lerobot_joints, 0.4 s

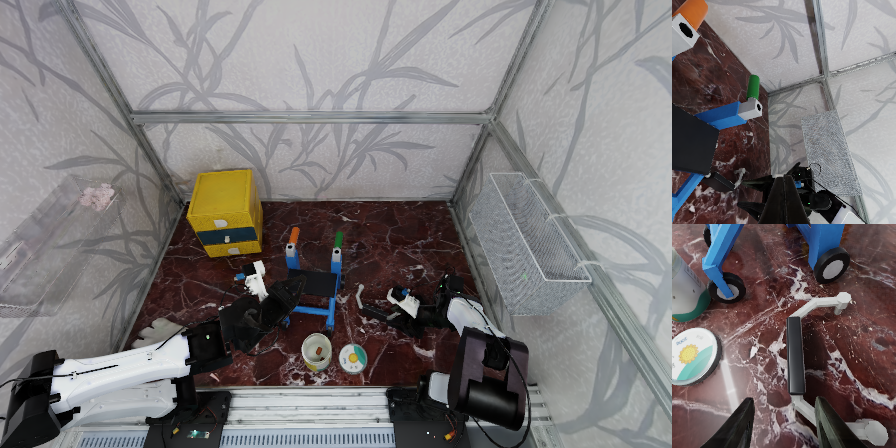R joints -17 76 32 -42 -49 -79, 215 -239 72, 26 71 -65, 90 -42 -9, 47. L joints -65 60 37 14 -29 -76, 222 14 275, 80 -58 -16, -7 -35 94, 0. Camera -119 -61 903, 63 -1 -77, -1 -100 1
{"right_j1.pos": -16.6, "right_j2.pos": 76.0, "right_j3.pos": 31.5, "right_j4.pos": -42.5, "right_j5.pos": -49.1, "right_j6.pos": -78.6, "right_grip.pos": 51, "left_j1.pos": -64.9, "left_j2.pos": 60.4, "left_j3.pos": 36.7, "left_j4.pos": 13.5, "left_j5.pos": -29.4, "left_j6.pos": -76.2, "left_grip.pos": 0}

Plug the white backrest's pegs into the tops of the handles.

{"right_j1.pos": -11.8, "right_j2.pos": 79.5, "right_j3.pos": 29.1, "right_j4.pos": -27.5, "right_j5.pos": -48.3, "right_j6.pos": -69.5, "right_grip.pos": 52, "left_j1.pos": -64.9, "left_j2.pos": 60.4, "left_j3.pos": 36.7, "left_j4.pos": 13.5, "left_j5.pos": -29.4, "left_j6.pos": -76.2, "left_grip.pos": 0}
